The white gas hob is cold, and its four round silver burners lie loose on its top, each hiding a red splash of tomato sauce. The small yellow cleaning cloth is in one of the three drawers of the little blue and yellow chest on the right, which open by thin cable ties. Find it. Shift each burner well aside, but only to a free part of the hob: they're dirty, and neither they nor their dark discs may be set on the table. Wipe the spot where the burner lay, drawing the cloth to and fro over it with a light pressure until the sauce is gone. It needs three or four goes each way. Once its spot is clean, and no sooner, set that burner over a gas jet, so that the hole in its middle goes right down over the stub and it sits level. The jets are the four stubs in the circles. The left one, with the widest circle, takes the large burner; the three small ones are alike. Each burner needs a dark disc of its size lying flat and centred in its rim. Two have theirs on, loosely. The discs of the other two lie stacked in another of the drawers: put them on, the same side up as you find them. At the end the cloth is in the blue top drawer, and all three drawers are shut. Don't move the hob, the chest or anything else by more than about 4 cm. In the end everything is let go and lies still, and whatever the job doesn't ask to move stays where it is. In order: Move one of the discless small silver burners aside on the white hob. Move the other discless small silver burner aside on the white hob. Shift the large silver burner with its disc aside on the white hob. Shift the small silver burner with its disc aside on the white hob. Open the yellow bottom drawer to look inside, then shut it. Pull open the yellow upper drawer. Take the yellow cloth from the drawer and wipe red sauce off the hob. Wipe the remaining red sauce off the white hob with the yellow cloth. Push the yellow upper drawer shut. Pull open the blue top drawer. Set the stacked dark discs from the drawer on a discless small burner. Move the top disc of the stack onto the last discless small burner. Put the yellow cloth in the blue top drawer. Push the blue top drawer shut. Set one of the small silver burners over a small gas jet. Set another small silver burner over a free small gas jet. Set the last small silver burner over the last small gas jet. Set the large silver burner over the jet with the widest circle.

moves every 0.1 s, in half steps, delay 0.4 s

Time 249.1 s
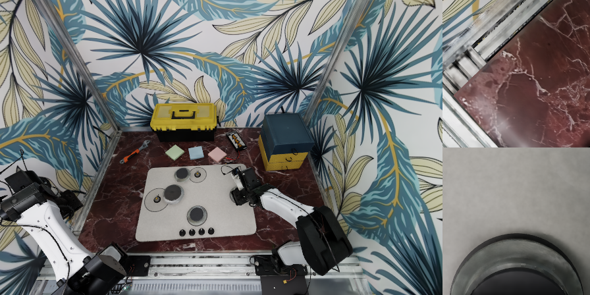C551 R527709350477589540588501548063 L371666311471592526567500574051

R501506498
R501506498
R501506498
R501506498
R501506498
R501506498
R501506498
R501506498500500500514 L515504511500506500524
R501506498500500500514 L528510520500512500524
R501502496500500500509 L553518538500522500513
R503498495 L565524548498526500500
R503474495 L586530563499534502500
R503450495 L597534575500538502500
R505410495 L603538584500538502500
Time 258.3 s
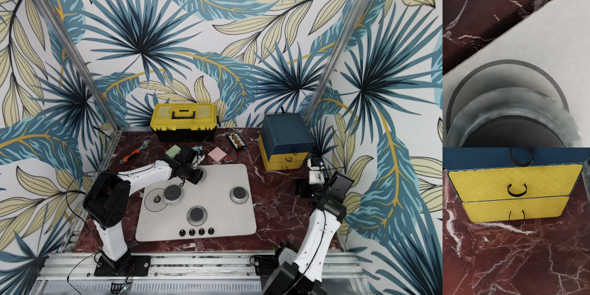C551 R588669345497563578600500503076 L472707373526588541585500447062

L501490506
L501492504
L500494502
L498498500
hold
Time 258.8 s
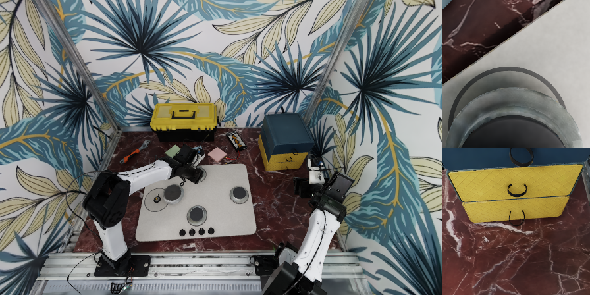C551 R588669345497563578600500503076 L472706374526587542585500447062

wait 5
L497504503
L496508507
L496512507
L499514504
L505518503
L507520502
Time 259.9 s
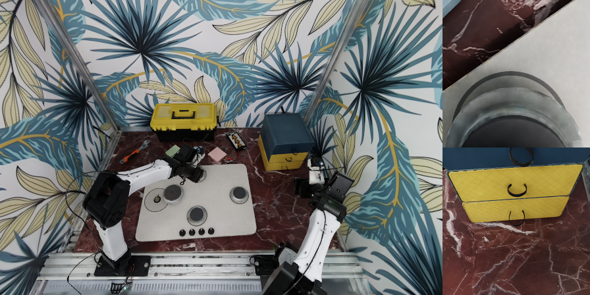C551 R588669345497563578600500503076 L472705375527586543585500447062

L507524502
L507526502
L507530502
L507532502
L506532501
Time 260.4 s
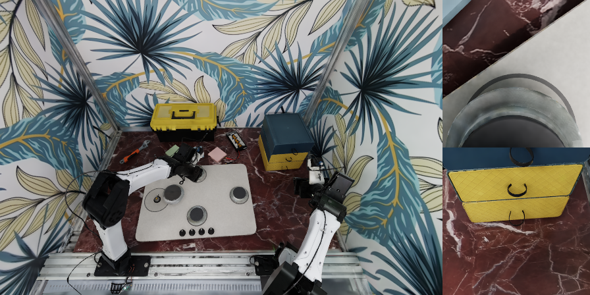C551 R588669345497563578600500503076 L471705376526586544585500448062

L506534501
L506534499
L506532499
L504532499
L504532499
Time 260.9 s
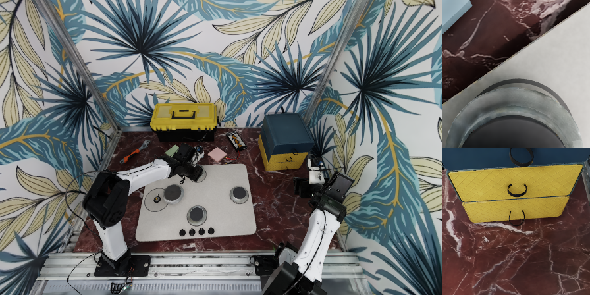C551 R588669345497563578600500503076 L472705377527585545585500448062

L503528497
L503516497
L504504499
hold
L501504498
L501504498
hold
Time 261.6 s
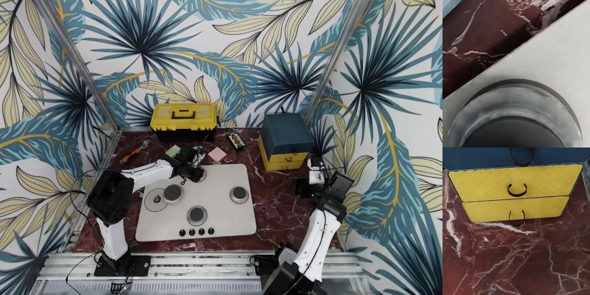C551 R588669345497563578600500503076 L472708377526586543585500447062

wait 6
L498502499
L498506500
L500510500
L500514498
L500512498
L498508499
L498506499
L498506499
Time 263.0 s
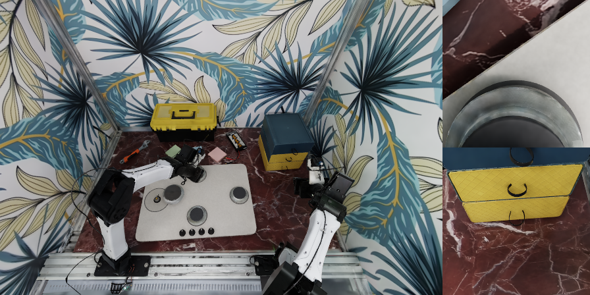C551 R588669345497563578600500503076 L473709377527586543585500447062

L499506496
L499506496
L500504498
L498504499
L498504499
L500504498
L500504498
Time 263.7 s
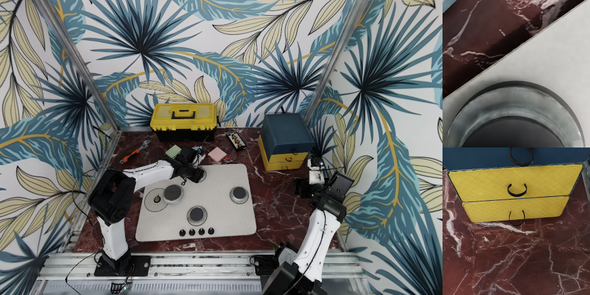C551 R588669345497563578600500503076 L473710377527586543585500447062

L500504498
L498504499
L498504499500500500514
L498504499499500502514
L500500498499500502510
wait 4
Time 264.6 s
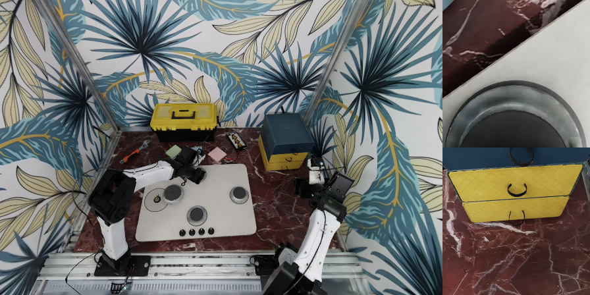C551 R588669345497563578600500503076 L473711377527586543585500447075

hold
L500478500
L500456500
L500426502
L500402500
L476396471500496498500
